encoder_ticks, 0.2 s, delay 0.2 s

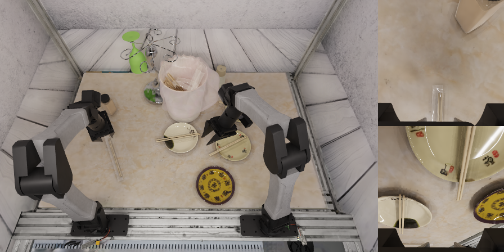R joints 19 115 92 -72 -24 80, 300 -84 111, -21 36 -91, -88 -47 1, 36. L joints 4 98 66 -40 -8 -22, 330 332 59, 29 16 -94, 45 -89 -1, 40. Camera -82 -18 866, 51 0 -86, 0 -100 0
2266,3354,3093,1233,1773,2961,36,2091,3165,2798,1591,1957,1797,40

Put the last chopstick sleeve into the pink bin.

2266,3354,3093,1233,1773,2961,36,2109,3233,2775,1695,1970,1823,40
